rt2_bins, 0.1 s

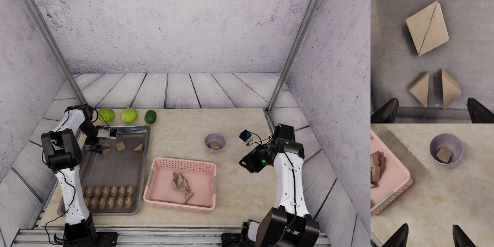R 266 -312 190, 43 37 -82, 64 -77 -1, 54. L 443 381 46, 1 -16 -99, -100 -9 0, 85. Camera -166 -79 887, 67 2 -74, 1 -100 -2

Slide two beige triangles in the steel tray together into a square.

0 128 128 128 128 128 128 91 128 128 128 128 128 128 0
